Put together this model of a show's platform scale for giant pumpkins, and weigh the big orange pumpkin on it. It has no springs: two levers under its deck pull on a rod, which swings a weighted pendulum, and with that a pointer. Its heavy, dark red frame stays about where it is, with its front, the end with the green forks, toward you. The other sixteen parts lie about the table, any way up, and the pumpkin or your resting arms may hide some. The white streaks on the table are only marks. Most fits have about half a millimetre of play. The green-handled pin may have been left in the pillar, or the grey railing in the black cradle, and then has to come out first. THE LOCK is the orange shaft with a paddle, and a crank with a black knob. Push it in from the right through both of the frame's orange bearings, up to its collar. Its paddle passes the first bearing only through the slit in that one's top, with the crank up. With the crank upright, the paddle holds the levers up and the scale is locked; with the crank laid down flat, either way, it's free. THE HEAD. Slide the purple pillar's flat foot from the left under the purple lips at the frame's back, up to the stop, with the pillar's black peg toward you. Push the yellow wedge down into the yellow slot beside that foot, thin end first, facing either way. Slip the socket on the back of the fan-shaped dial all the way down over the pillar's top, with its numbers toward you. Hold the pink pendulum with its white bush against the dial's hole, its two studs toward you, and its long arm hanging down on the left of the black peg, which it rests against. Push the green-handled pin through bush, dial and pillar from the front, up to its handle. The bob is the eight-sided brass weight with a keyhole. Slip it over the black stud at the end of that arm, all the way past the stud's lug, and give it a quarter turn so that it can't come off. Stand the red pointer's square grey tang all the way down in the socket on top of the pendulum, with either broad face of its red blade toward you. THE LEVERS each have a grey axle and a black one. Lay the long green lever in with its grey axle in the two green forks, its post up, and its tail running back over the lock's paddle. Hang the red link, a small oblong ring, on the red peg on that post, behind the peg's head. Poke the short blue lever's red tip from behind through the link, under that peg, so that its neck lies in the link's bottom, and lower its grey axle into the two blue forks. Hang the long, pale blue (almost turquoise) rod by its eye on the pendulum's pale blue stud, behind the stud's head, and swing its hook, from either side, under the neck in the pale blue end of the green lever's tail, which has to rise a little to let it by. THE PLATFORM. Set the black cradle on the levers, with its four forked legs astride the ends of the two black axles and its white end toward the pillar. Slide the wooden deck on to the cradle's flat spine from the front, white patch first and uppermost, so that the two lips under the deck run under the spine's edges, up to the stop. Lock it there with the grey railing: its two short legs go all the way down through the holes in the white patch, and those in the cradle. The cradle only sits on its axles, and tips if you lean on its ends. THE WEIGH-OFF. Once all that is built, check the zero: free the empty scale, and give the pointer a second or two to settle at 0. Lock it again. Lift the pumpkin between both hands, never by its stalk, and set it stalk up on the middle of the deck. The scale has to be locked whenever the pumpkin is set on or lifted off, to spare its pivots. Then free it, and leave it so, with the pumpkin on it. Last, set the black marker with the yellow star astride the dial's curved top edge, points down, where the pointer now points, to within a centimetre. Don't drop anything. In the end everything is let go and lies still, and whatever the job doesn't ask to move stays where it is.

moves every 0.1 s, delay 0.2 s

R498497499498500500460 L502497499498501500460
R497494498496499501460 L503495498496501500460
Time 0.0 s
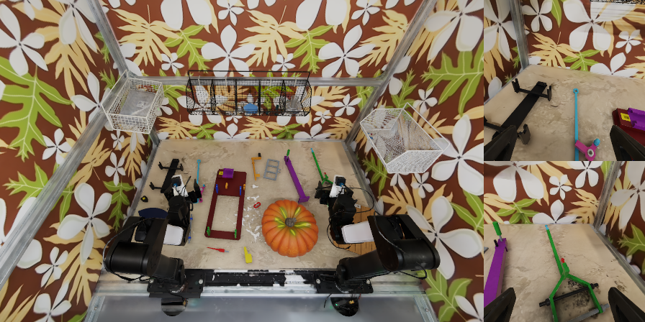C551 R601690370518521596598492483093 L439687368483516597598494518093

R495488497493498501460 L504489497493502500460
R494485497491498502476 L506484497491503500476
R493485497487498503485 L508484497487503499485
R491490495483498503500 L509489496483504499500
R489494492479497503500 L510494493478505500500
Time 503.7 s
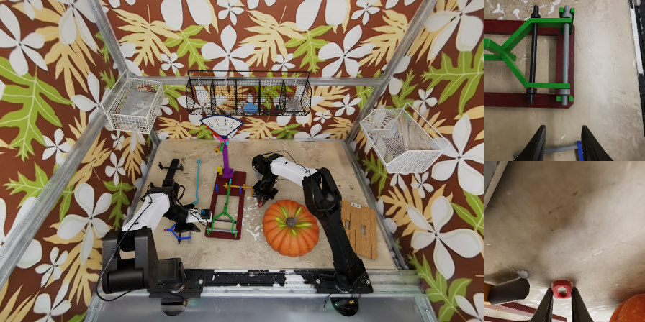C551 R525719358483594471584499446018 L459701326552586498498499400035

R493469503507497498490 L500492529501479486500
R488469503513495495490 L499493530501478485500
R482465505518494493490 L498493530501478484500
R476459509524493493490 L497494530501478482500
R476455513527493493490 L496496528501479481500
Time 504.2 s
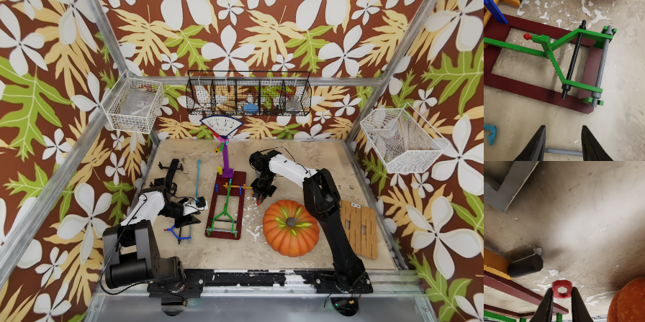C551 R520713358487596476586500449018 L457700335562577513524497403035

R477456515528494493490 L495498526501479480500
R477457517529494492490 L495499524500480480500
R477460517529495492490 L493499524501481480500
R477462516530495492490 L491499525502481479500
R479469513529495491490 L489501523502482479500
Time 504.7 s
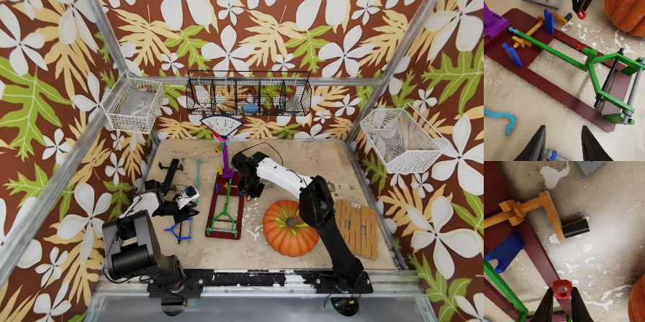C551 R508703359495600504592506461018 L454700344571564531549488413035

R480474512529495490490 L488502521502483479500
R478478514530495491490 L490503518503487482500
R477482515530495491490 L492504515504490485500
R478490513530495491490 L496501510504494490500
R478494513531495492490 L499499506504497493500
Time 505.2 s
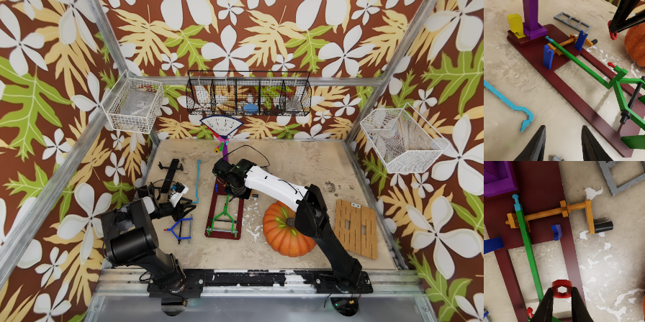C551 R497696358502595532596506474018 L448704350574548546562475426035

R479496511530495492490 L501496504504499496500
R481498510529495493490 L502498502503500497500
R483497510527496494490 L502499500502500498500
R486500510524497495490 L503500499
R488498510521498496490 L502500499
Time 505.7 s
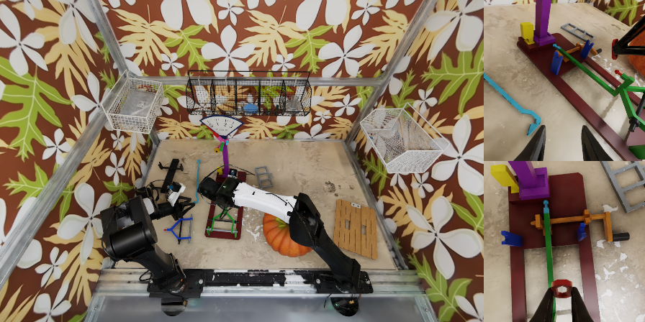C551 R490699355506582556599503485018 L448703352575544549563474427035

R490499509519498496490
R492500508517499496490
R494500507515499497490
R495499506513499497490
R496499505512500498490
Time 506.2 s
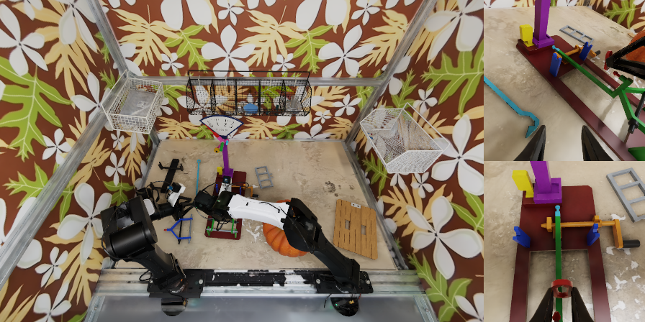C551 R486702355507573568599501489018 L448703352576542550563474427035

R496498503510500498490
R497499501509500499490
R498500500507501498490
R499500500507501499490
R498497501507502499490
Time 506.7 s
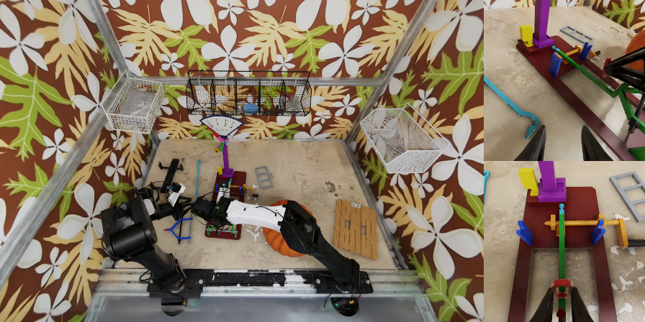C551 R485705353506570571600500491018 L448703352576542550563474427035

R499498500507502500490
R499497500506502500490
R500497502506502499490
R500495504506502500490
R501495506506502499490
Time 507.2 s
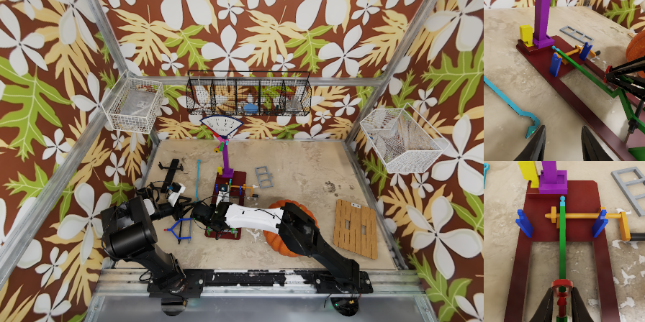C551 R485706351506569572600500492018 L448703352576542550563474427035

R501495506506502499490
R500494506506502499490
R501494506506502499490
R500495505505502500490
R499494504504501500490
R498494503503501501490
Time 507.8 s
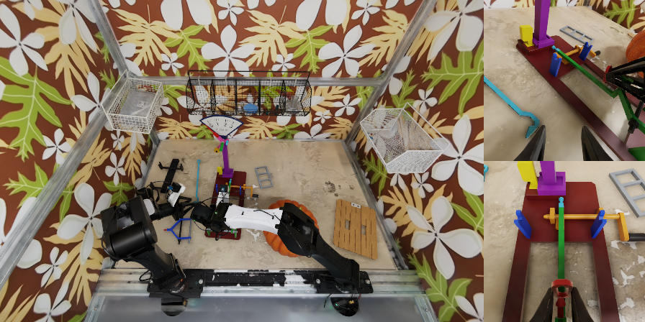C551 R485707351508567574600499491018 L448703352576542550563474427035

R497495502
R497497501
R498498500
hold
hold
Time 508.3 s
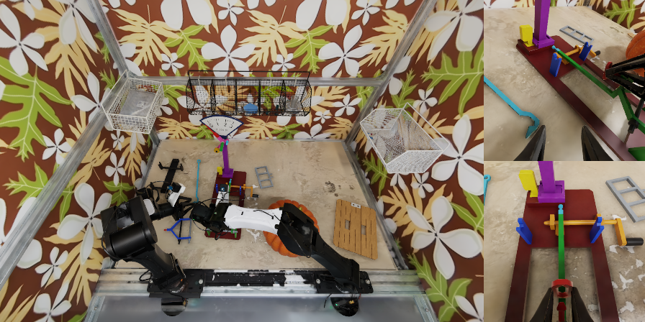C551 R485705352508565575599499490018 L448703352576542550563474427035

hold
R499500499
R499500498500499500490
R500500497
R500500496501498499490
R501499497
R502499497
R504500498
R504500499
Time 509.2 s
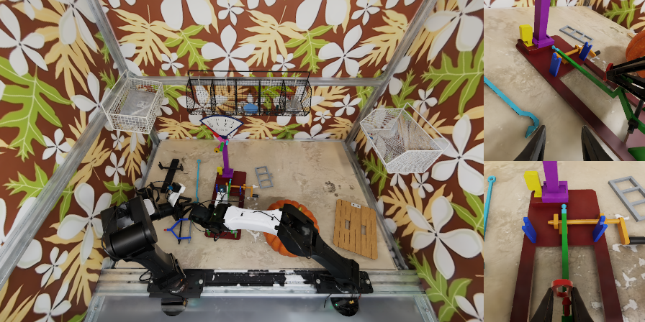C551 R483705351507565576600501491018 L448703352576542550563474427035

R504500499
R504500499
R504499499
R502497499
R500494500
R499493500
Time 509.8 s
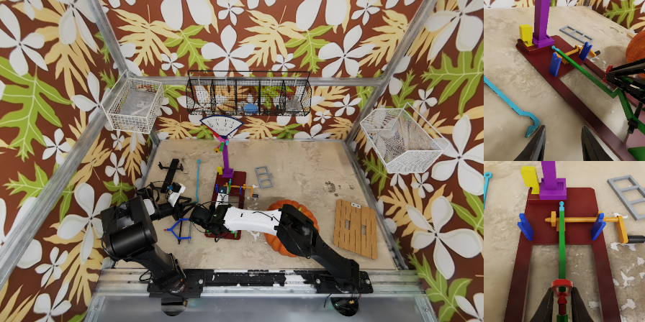C551 R485707351508565576600498491018 L448703352576542550563474427035

R499493501
R499493501
R499494500
R499494500
R500496500
